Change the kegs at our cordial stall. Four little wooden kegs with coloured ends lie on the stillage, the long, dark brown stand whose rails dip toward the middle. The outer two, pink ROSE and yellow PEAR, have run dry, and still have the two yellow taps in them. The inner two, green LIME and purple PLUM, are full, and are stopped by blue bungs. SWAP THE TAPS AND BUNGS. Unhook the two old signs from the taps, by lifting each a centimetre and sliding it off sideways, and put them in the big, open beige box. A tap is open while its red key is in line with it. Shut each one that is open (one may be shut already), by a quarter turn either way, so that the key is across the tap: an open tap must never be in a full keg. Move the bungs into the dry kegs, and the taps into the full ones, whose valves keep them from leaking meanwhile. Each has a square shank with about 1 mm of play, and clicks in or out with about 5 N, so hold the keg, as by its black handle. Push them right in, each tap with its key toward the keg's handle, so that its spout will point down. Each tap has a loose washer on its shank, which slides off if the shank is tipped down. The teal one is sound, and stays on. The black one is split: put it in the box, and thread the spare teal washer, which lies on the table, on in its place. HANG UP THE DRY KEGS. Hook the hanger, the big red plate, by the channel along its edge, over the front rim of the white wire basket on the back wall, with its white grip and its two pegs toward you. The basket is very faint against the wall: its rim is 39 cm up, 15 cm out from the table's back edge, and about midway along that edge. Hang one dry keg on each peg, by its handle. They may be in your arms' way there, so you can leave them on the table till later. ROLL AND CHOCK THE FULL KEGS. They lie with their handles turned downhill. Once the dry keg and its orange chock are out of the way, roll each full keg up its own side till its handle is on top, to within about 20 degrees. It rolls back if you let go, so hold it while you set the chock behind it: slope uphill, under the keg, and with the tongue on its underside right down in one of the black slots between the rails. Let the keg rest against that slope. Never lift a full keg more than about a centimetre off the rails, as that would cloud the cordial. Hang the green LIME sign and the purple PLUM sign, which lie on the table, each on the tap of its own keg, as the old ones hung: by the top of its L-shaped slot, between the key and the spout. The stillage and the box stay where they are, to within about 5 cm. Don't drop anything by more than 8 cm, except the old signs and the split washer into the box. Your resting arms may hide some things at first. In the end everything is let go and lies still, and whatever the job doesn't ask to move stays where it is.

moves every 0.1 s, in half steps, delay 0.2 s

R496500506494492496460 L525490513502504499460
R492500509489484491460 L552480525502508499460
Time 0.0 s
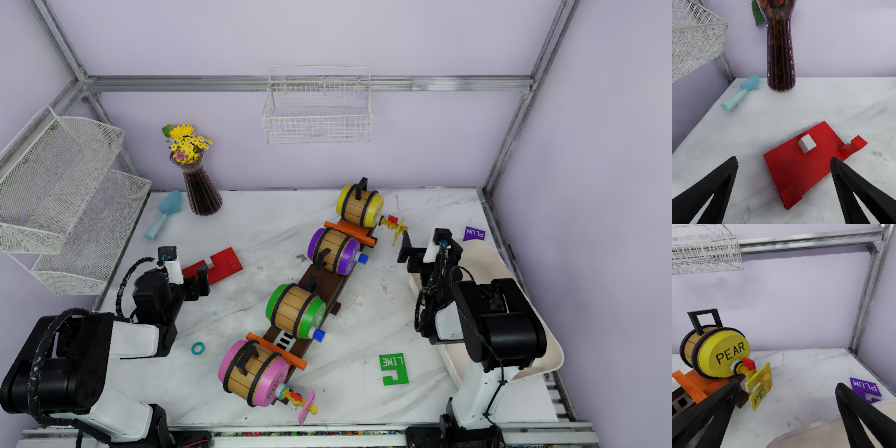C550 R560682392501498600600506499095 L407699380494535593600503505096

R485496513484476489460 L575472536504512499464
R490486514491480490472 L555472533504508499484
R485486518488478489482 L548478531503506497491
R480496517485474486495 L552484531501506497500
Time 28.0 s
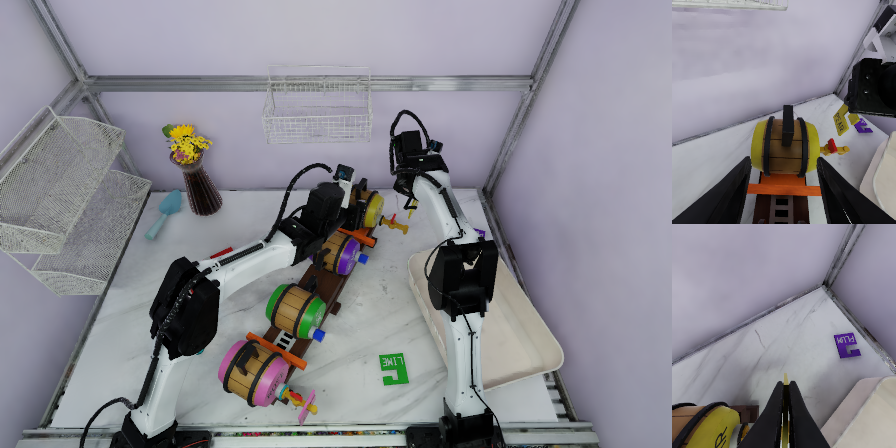C550 R561673423533576556586500448004 L513666408543537583590492457067

R510448461489494493496 L469492445468486487500
R515446451487492492496 L468492441467486488500
R518444446488492489496 L466492440467486488500
R524426439491490486496 L467484437467486488500
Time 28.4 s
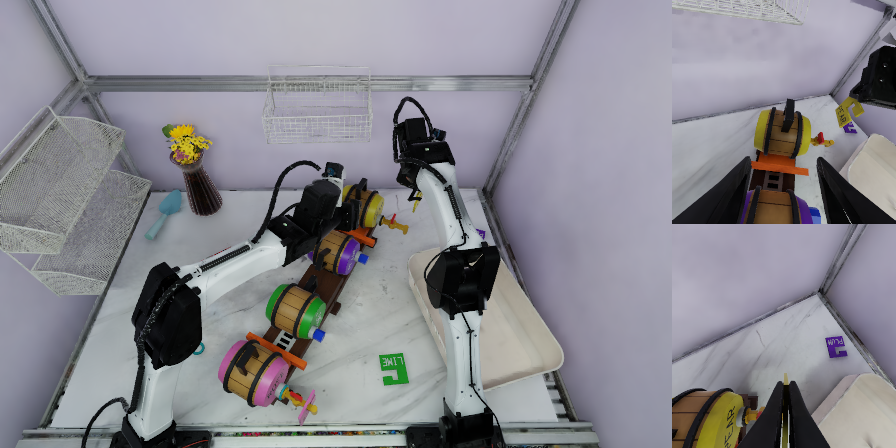C550 R562666420533577555587497451004 L510664402540544580591481464067

R528418432491486484496 L466480435467486488500
R533398422494484481496 L467482433465486488500
R528404438499488485496 L476488447472490492500
R529418446501488483496 L473480437468488487500
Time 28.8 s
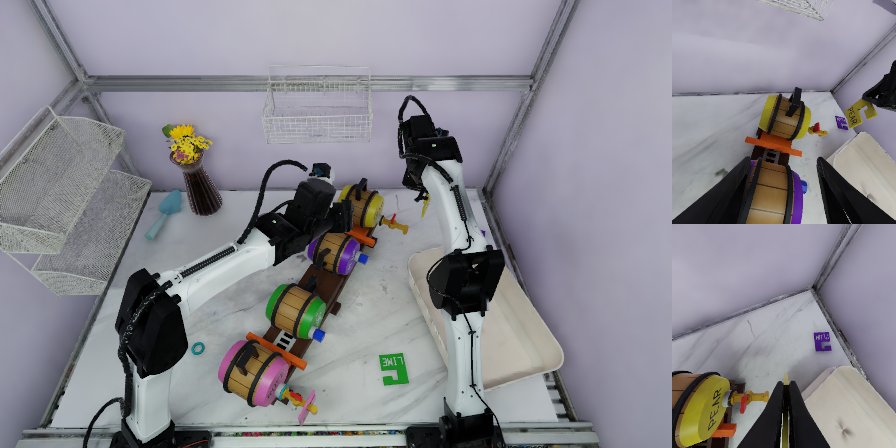C550 R565661413535579550590487458004 L504662394537554575592470476067

R527444455498486480496 L466468427463486483500
R526472456494486481496 L459452414457484478500
R523484461499488484496 L455438407455482477500
R520490466504490486496 L452440404452480476500
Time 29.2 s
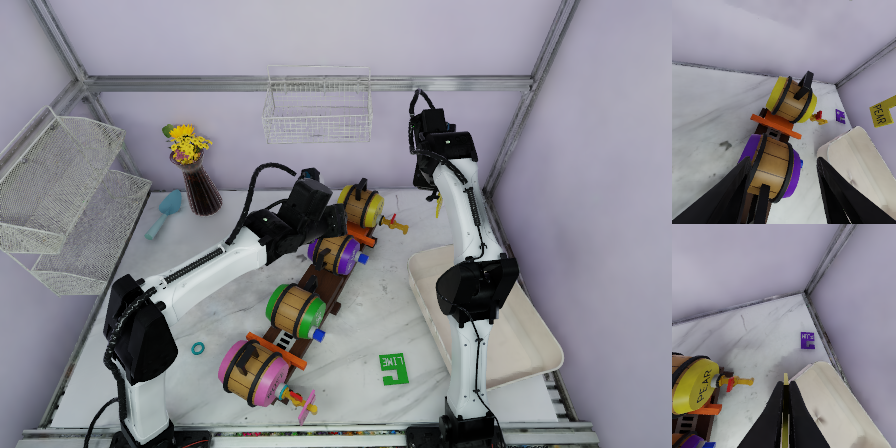C550 R568655407537579549591480464004 L500662388536562569592463486067

R518492471508492487496 L449456401449480479500
R517496474513492487496 L446470398445480480500
R518502473513492487496 L444476399445480480500
R520514470513492487496 L442474399445480480500
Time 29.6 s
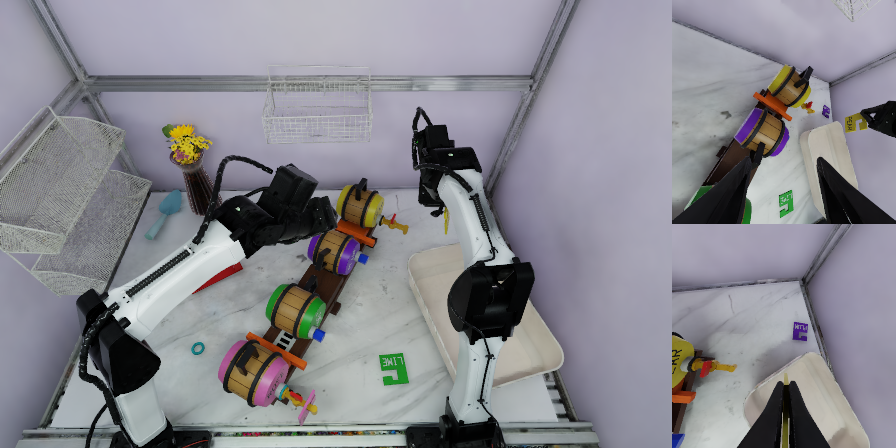C550 R571662400539580545591471472004 L495652377539570560586449503067

R520516472513492487496 L440470400445478480500
R520524472513490487496 L441472404447480479500
R519524475513490487496 L444476405448480481500
R516508484513492489496 L455486420458486486500
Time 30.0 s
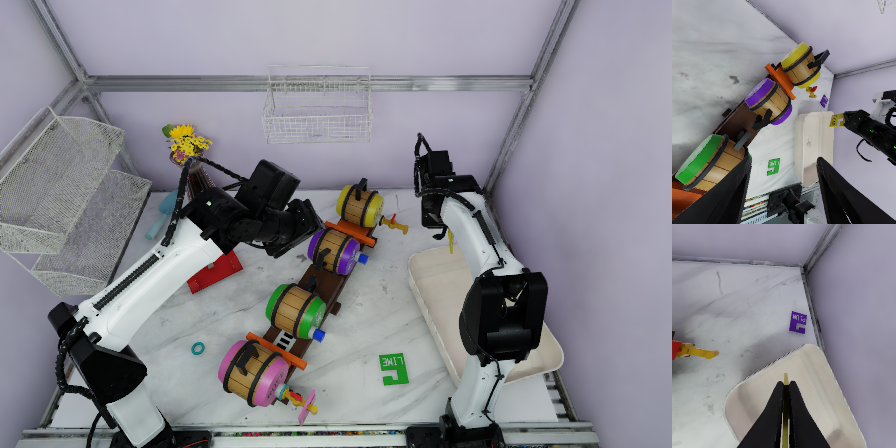C550 R574672393541580544591465477004 L489647365542578547579443524067

R514508485513492489496 L461488425460486488500
R515512482513492487496 L461490425460486488500
R517518475511492488496 L460490429462486487500
R518520471510492486496 L457492426462486487500
